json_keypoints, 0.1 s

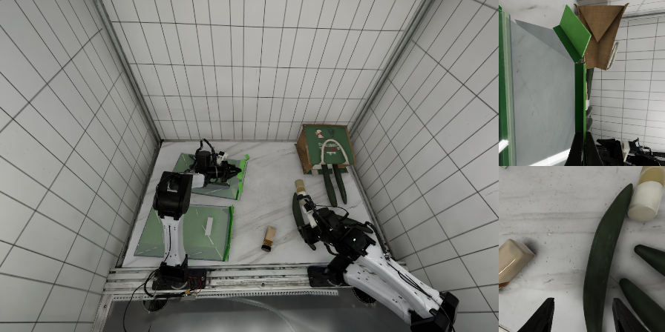R 168 -199 97, 52 27 -81, 38 -92 -6, 54. L 454 79 99, 22 -95 -21, -3 -22 98, 1. Camera -137 67 909, 61 -4 -79, -2 -100 3
{"right": {"points": [106.0, -230.5, 194.4, 154.2, -164.1, 99.3, 182.2, -233.0, 94.6]}, "left": {"points": [427.6, 193.1, 123.4, 453.6, 76.4, 108.8, 454.3, 81.0, 88.4]}}

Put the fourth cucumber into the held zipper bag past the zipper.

{"right": {"points": [99.6, -233.6, 181.8, 144.4, -177.9, 78.4, 168.9, -248.7, 78.1]}, "left": {"points": [427.5, 192.9, 123.3, 453.4, 76.3, 108.1, 454.0, 80.7, 88.6]}}
